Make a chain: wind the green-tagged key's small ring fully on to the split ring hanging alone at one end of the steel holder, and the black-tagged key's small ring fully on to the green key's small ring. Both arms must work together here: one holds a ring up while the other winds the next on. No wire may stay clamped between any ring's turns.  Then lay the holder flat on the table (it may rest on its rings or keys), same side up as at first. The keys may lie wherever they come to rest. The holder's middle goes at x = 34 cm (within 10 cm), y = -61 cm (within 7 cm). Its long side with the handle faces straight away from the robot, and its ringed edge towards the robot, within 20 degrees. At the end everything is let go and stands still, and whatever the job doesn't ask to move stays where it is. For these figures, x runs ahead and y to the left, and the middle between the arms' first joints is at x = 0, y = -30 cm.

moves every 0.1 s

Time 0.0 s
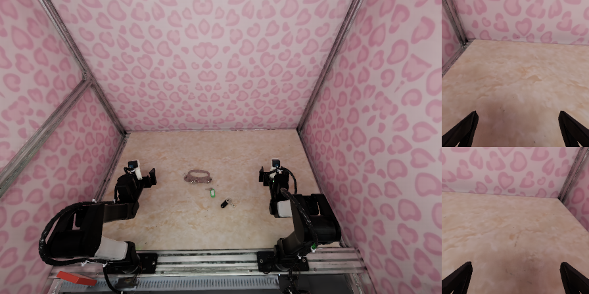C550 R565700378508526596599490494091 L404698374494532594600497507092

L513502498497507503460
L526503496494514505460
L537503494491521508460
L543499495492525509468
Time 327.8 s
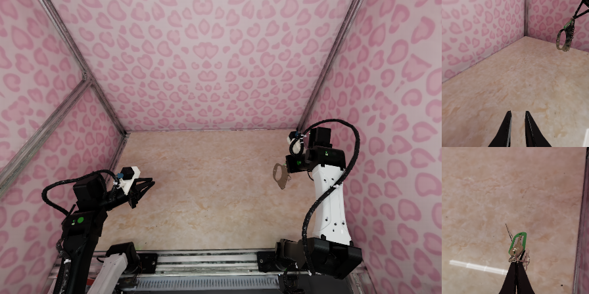C550 R571659355488585552598502519001 L436653335571528564565506425016

R514501509498510501499 L497501508497495500500
R514501510498510502499 L498501507497496500500
R512502509498509502499 L497500507497496500500
R510501508499508502499 L498499506498497500500
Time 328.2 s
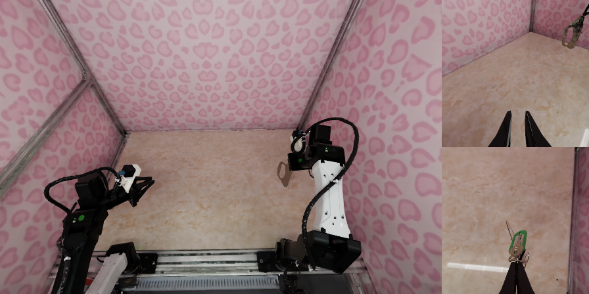C550 R576660357496587550599499511001 L434655337567533567570503429016

R509500507499507503499 L499498505
R508500507500507503499 L500498504499498499500
R508500508499507503499 L500498504
R507501507499506503499 L501498504499499499500
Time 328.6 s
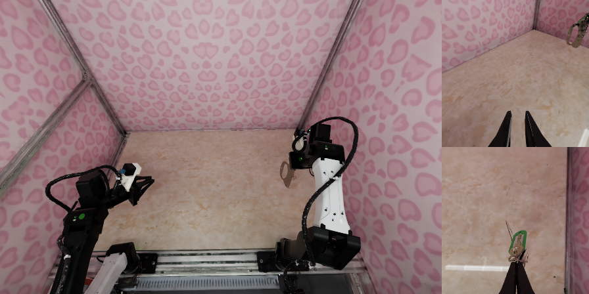C550 R578661358500587548600497506001 L433656338565535568572501430016

R504499506500505503499 L501497503
R502499504500504504499 L502496502
R500498503501503504499 L502494500
R499498503501502505499 L502494500
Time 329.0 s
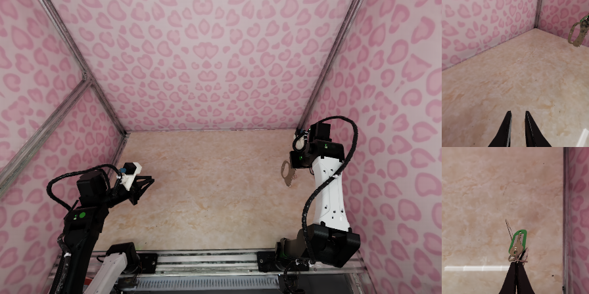C550 R579661359502588548600496504001 L433657339564536568573500431016

R499498503501502505499 L503494500
R499498503501502505499 L503495500
R498499503501501505499 L502496500
R497499502501500504499 L501496500
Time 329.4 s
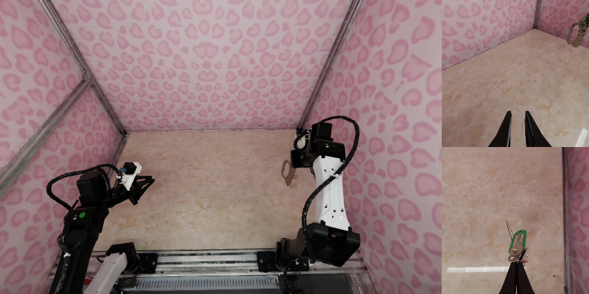C550 R580661359501588548600498502001 L434656338565535568572500431016

R497500501 L501496500
R498500501 L501496500
R499500500 L501497500
L501498500
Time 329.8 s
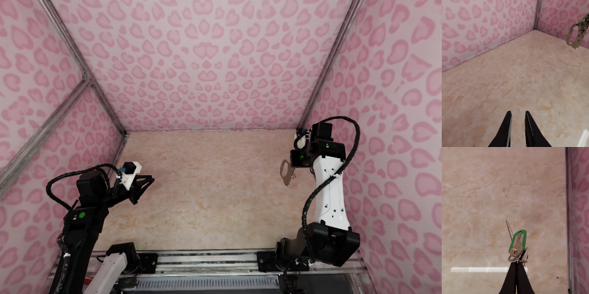C550 R579661359499587549600500502001 L434655339565535568572501431016

hold
hold
hold
hold
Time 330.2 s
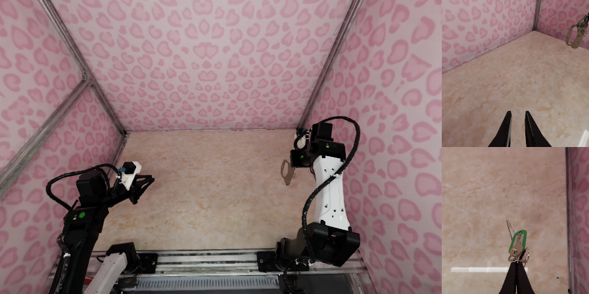C550 R579661359499587549600500502001 L434655339565534568572501431016

hold
hold
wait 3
R501511501499508500499
R501521503499516500499
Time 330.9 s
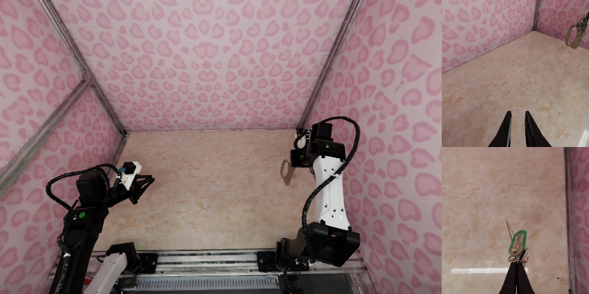C550 R579662360500587549600501499001 L434655339565534568572501430016

R502530502499523500499
R502529501501527499499
R500522503503525498499
R497515505504522498499
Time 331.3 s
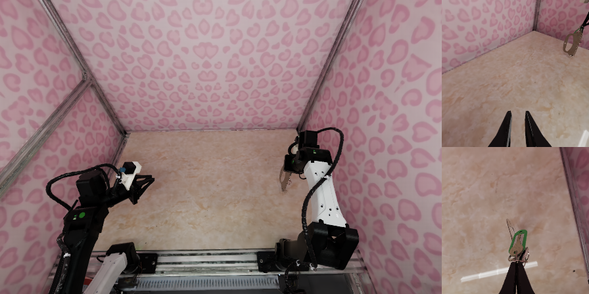C550 R577673359509589545598501479001 L434655339565534568572501430016

R484510505504516498499
R472508502503511498499
R473505500503507498499
R473507497502506498499
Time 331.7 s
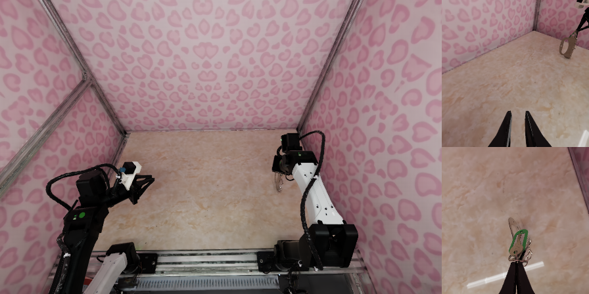C550 R567676360512588545596501473001 L434655339565534568572501430016

R474511496502507498499
R473514495502506497499
R473520494501505498499
R475523493501506497499
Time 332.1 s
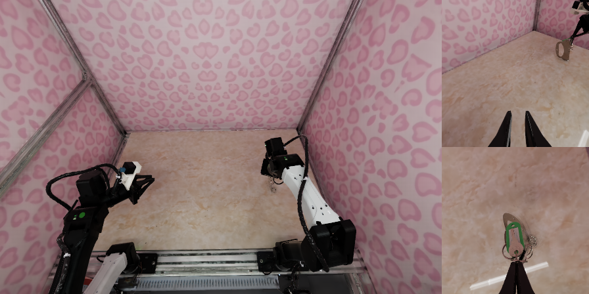C550 R556682359512588546596501472001 L434655339565534568572501430016

R478522494501506497499
R479526494501505497499
R481530495501505497499
R483532495500505497499
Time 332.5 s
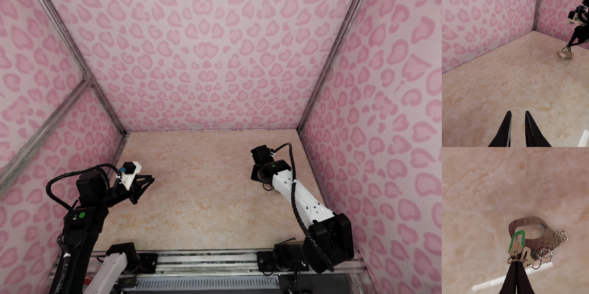C550 R547689357512588546596502472001 L434655339565534568572501430016

R484536496500505497499
R485537497501505497499
R489534497502504496499
R492531497502504496499
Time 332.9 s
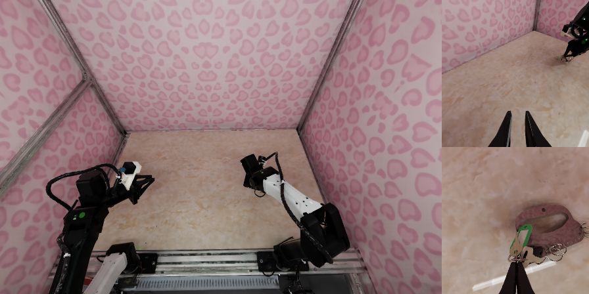C550 R541701355512589545596501471001 L434655339565534568572501430016

R496526499503504496499
R498524499502504496499
R499521498502503496499
R501516498501502496499
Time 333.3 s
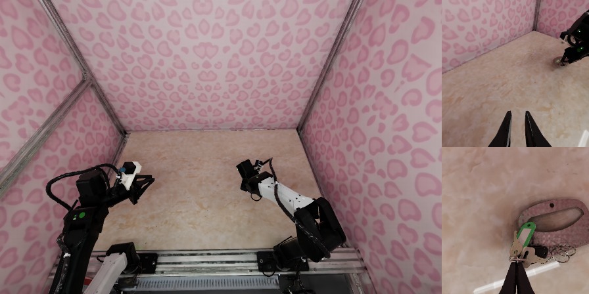C550 R539707355513588546595502469001 L434655339565534568572501430016

R502513497501502496499
R503513497501502496499
R503514496500502495499
R504515495499501495499
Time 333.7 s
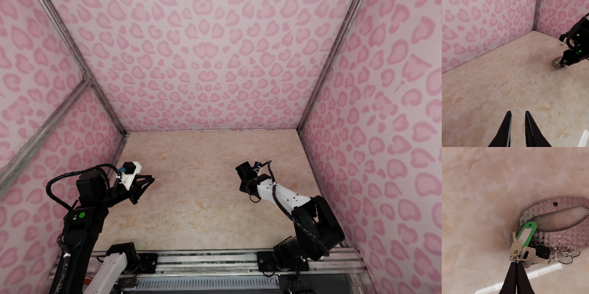C550 R538709355512587547595503469001 L434655339565534568572501430016

R504514495499501495499
R504514494499501495499
R504512494499501495499
R505510494499501495499
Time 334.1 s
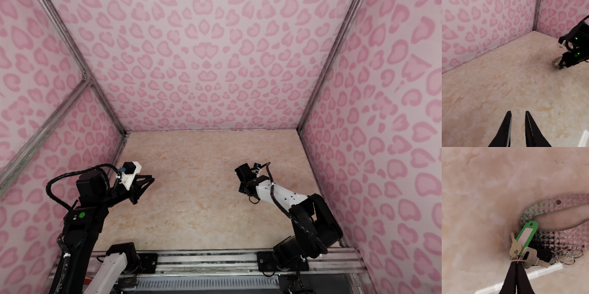C550 R537712355512587547595504469001 L434655339565534568572501430016

R506507495499501495499
R506506495499501495499
R506506495499501495499
R506506494499501495499
